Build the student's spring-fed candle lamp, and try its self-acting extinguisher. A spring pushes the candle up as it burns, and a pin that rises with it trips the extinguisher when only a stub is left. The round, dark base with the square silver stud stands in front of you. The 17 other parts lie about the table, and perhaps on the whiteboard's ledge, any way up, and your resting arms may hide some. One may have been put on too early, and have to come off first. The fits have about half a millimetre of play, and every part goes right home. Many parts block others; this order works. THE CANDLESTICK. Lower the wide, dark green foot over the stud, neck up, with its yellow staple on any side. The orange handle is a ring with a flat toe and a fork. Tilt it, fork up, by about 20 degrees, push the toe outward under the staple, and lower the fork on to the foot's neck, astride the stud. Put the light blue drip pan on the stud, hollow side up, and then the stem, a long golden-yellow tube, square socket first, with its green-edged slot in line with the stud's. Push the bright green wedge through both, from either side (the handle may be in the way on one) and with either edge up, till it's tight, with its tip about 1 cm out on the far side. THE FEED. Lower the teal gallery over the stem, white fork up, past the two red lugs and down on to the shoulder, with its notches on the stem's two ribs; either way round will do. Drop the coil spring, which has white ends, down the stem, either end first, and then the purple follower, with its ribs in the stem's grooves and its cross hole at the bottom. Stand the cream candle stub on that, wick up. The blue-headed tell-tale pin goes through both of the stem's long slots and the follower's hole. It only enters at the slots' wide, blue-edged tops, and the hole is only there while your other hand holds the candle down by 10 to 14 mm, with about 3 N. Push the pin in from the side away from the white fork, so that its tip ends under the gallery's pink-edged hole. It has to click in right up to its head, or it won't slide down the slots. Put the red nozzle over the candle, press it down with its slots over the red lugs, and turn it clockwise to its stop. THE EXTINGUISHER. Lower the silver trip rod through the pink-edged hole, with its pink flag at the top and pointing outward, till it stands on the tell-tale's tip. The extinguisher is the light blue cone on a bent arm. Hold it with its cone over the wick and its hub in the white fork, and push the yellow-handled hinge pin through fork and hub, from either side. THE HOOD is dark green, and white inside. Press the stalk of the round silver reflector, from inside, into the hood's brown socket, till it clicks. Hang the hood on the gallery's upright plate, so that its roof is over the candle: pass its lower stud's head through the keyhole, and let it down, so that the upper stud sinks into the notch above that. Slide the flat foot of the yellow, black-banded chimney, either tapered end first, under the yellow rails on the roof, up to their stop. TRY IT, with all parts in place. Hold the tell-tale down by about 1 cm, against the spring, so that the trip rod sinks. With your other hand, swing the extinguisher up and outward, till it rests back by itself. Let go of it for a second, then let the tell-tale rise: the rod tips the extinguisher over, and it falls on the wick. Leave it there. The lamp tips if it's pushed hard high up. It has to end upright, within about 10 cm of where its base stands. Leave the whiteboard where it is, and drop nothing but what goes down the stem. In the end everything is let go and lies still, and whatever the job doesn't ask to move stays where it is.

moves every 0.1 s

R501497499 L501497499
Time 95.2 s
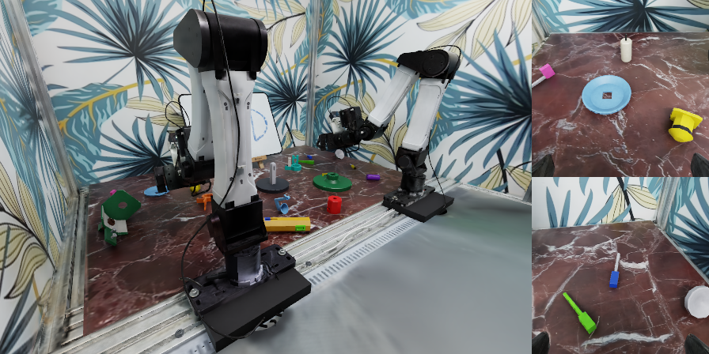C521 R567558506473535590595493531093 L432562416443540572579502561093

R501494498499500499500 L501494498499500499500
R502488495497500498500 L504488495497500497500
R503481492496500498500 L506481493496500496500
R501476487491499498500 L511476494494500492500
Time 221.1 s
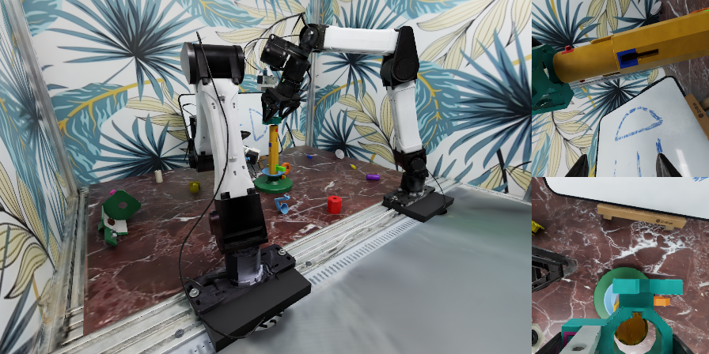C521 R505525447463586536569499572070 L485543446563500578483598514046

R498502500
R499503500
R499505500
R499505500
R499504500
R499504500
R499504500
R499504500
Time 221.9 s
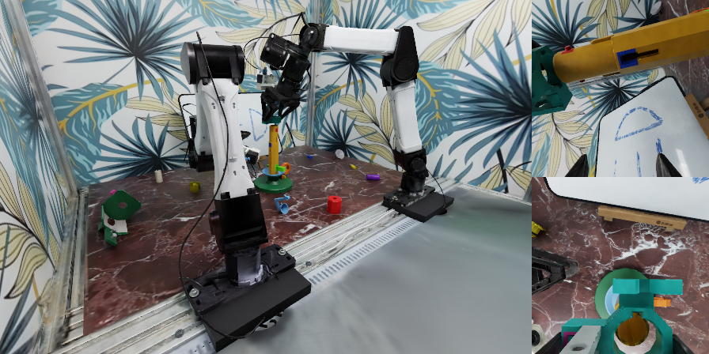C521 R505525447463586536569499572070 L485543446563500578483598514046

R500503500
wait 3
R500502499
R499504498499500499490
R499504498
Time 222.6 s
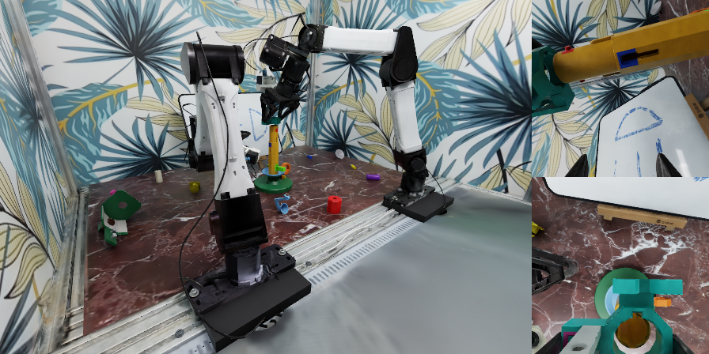C521 R505526447464586536570499572070 L485543446563500578483598514046

R499504499
R500502498
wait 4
R500501498
R500502498
R501503498
R501504499
R501505499
R501507499499500499490
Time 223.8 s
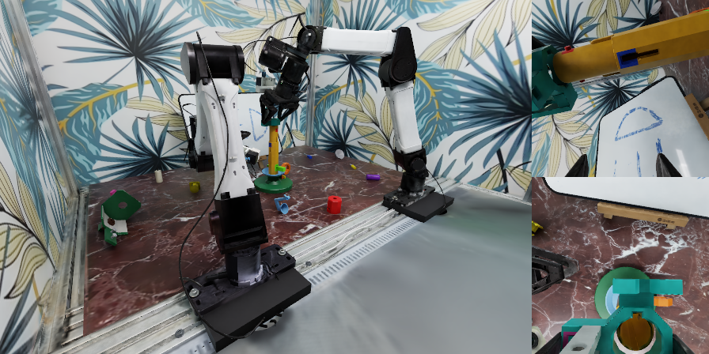C521 R504527446464586536570499572070 L485543446563500578483598514046

R501507499
R501509498
R502511498499500498490
R502510499
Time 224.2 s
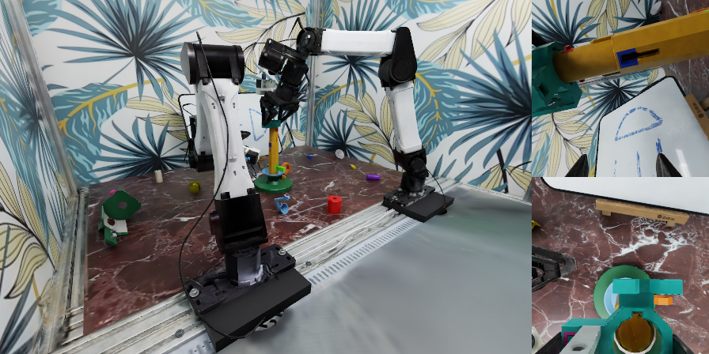C521 R505528446465587536570498572070 L485543446563500578483598513046

R501506499
R501506499
R501506499
R501506499
R501505499
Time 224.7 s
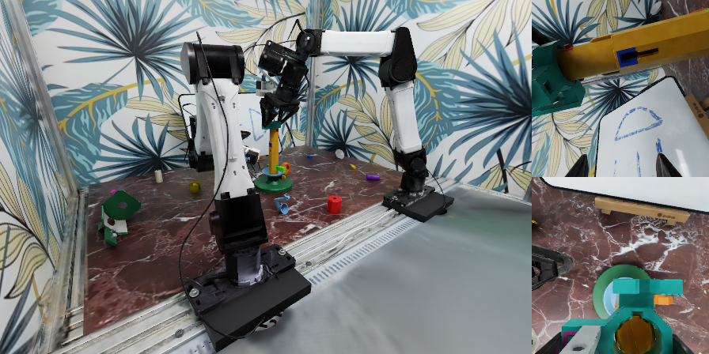C521 R505529446466587536570498572070 L485543446563500578483598513046

R500502499
hold
hold
hold
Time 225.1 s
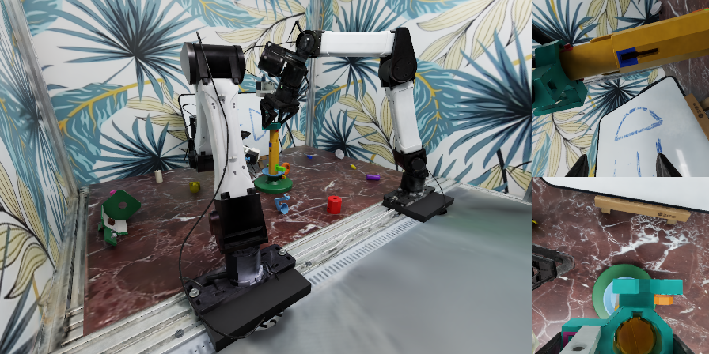C521 R505530446466587536570498572070 L485543446563500578483598513046

R501503499499500501509
R501506499
R501507499
R502503499
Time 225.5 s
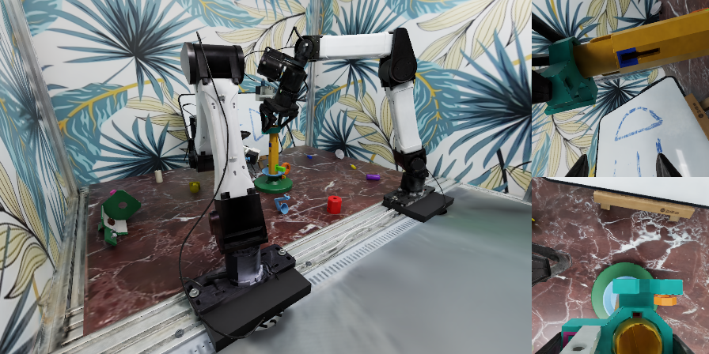C521 R505533446467587535570497572070 L485543446563500578483598513046

R503499499
R503499499
R503499499
R503498499
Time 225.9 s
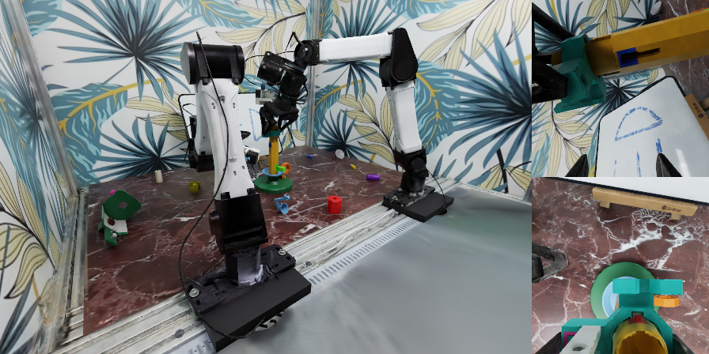C521 R505536446467587536570497571070 L485543446563500578483598513046

R503499499
R503499499
R503498499
R503499499
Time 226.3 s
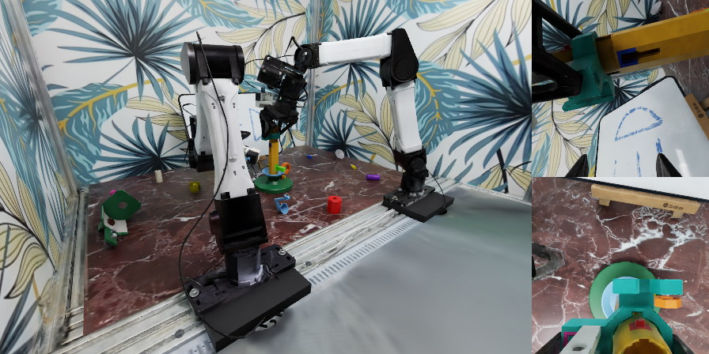C521 R505538446467587536570497571070 L485543446563500578483598513046

R503499499
R503499499
R503499499
R503500499
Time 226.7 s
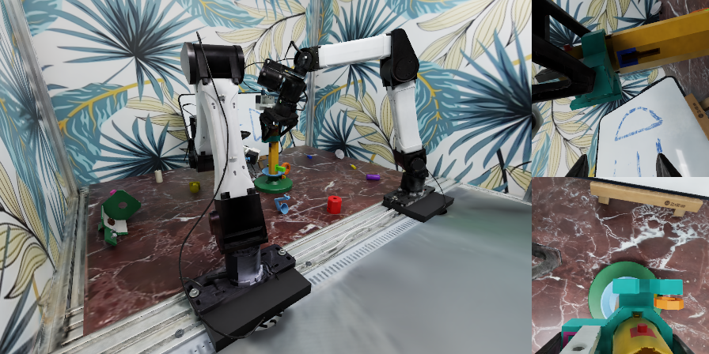C521 R505540446467587536570497571070 L485543446563500578483598513046

R503498499
R504499499
R504500499
R504501499
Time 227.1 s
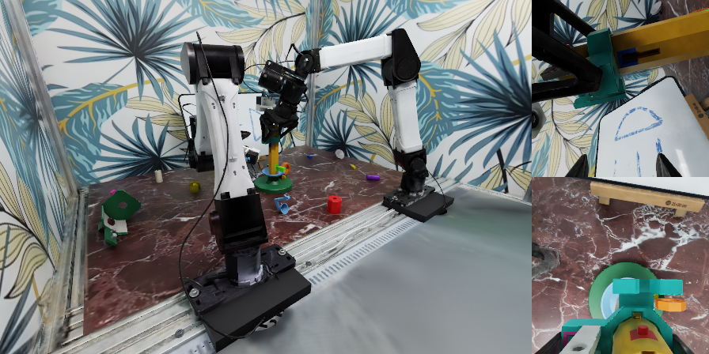C521 R505541446465587536570498571070 L485543446563500578483598513046

R505502498499499499500
R505504498
R505506498
R506507498499499497500
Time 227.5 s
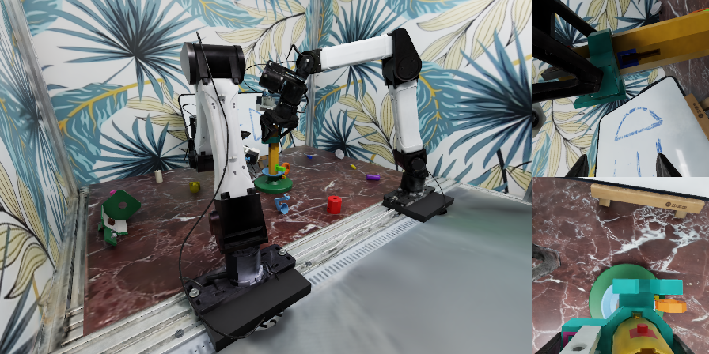C521 R505541446465586536570499571070 L485543446563500578483598513046

R506507498498499497500
R506507498498499497500
R506507498498499497500
R506507498499499497500
R506507498499499497500
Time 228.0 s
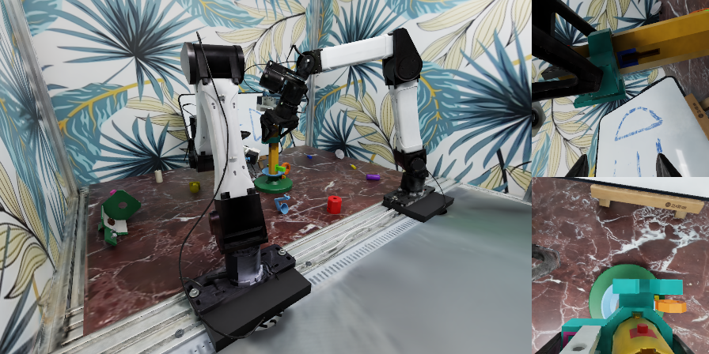C521 R505541446464586537570499571070 L485543446563500578483598513046

R505507498499499497500
R505506498499499496500
R505506498499499496500
R505506498499499496500
R504506498499499497500
R504506499499499497500
R503505499499499497500
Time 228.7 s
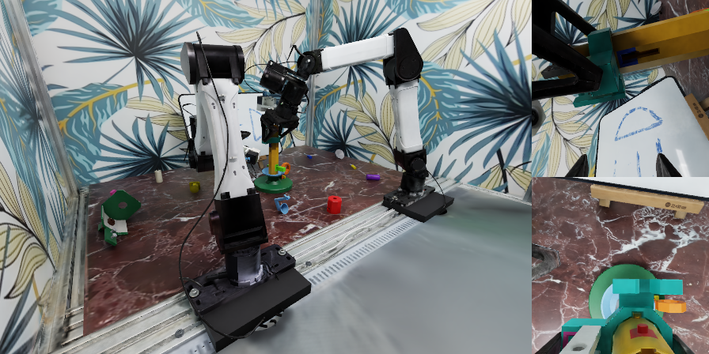C521 R505541446464586537570499571070 L485543446563500578483598513046

R502503499499500499514 L498493500501499500500
R500500499500500500512 L496487500503499500500
R500495500501500501507 L492471500506499501500
R496486502503501504500 L488455499510499502500
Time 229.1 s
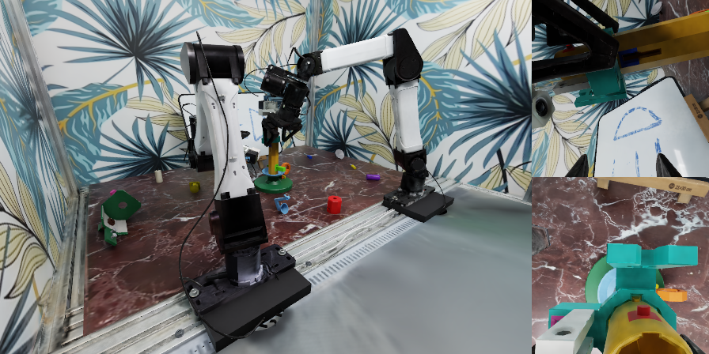C521 R508544445468589533569498572082 L484542446563500578484598513046

R497479500503501505500 L483433496515498504500
R499473498503501505500 L481418493519498505500
R498466495503501507500 L483412492520498505500
R496460494504500510500 L485413492519499506500
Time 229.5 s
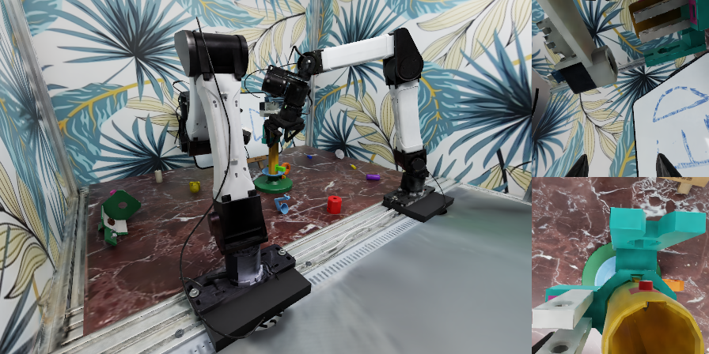C521 R510544442471590532568496573082 L479521446561490579480594528046

R497461487504497512500 L486415495518499506500
R501464480503494514500 L486415498517499506500
R510475469503489513500 L488415500517499506500
R517486461503484512500 L491416500517499506500
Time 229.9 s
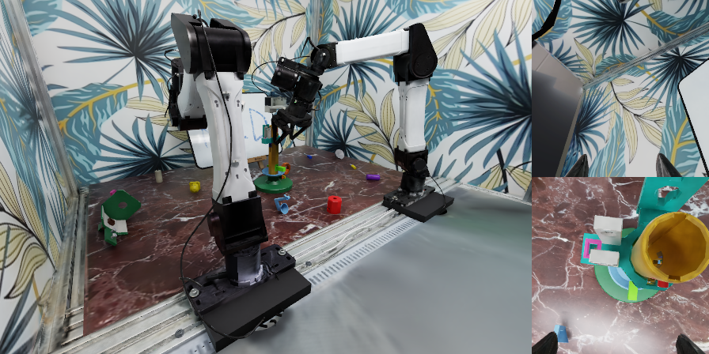C521 R516541433466590528561498579082 L474497448562479576474586545046

R509494458503482511500 L494423497515499505500
R497495458502481512500 L495431495513498505500
R471495463502483513500 L496447493510498503500
R453497466501484512500 L497458493508498502500
